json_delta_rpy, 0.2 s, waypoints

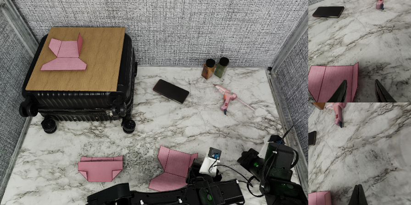R 266 -321 94, 67 7 -74, -43 -78 -46, 0. L 236 -162 79, 79 -8 -61, -23 -96 -18, 44. Camera 2 -10 862, 53 2 -85, 2 -100 -1

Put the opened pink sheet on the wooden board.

{"right": {"position": {"x": -2.9, "y": 5.5, "z": -2.1}, "rotation": {"roll": 0.0, "pitch": 0.5, "yaw": 3.7}}, "left": {"position": {"x": -1.4, "y": 13.8, "z": -40.4}, "rotation": {"roll": 19.0, "pitch": -1.5, "yaw": 0.1}, "grip": 0.28}}
